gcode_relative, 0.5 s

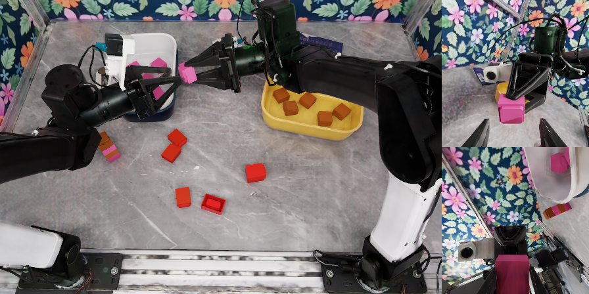R 354 59 211, -7 98 -19, -35 -20 -91, 31. L 331 104 218, 50 -87 1, -80 -46 38, 54. Camera -90 -6 701, 48 1 -88, 1 -100 -1

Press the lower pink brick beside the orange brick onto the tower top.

T1 G91 G1 X-0.4 Y0.4 Z0.2 A0.0 B0.0 C0.0 S0.0
T2 G91 G1 X8.7 Y-19.1 Z-1.4 A-0.1 B0.1 C-0.2 S55.6
